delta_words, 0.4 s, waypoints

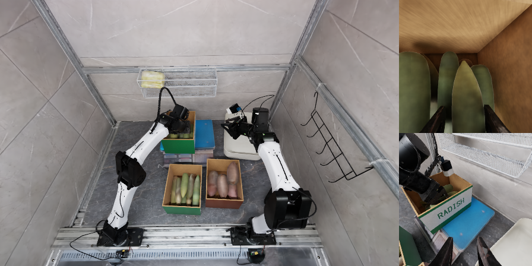R 117 590 535, -67 37 64, 69 0 73, 30. L -93 723 617, 20 82 54, 98 -19 -8, 48. Camera 913, -1 78 63, 100 2 0

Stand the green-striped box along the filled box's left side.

R left 11 down 4 away 6 tipnear 1 cw 4 tipright 1 close 1 L left 6 up 97 near 22 tipaway 11 tipright 1 close 1
